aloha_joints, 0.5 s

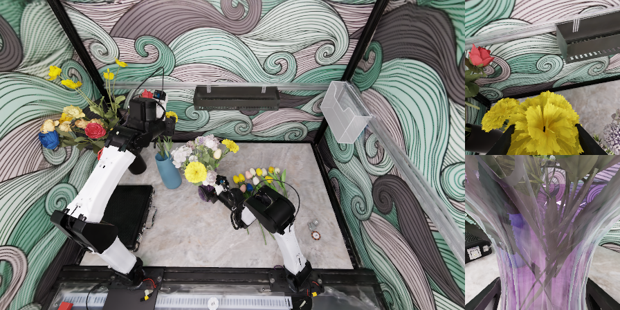R joints 43 123 45 80 -5 1, 369 55 126, 67 74 4, 74 -67 1, 80. L joints -18 96 114 -44 -14 2, 463 193 411, 90 -4 -43, -12 -98 -14, 56. Camera -128 -65 886, 66 1 -75, 1 -100 0
[-0.317, 1.678, 1.988, -0.773, -0.241, 0.040, 0.60, 0.743, 2.148, 0.786, 1.398, -0.094, 0.011, 0.85]

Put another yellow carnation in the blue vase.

[-0.231, 1.620, 1.773, -0.627, -0.171, -0.003, 0.56, 0.743, 2.148, 0.786, 1.398, -0.094, 0.011, 0.64]
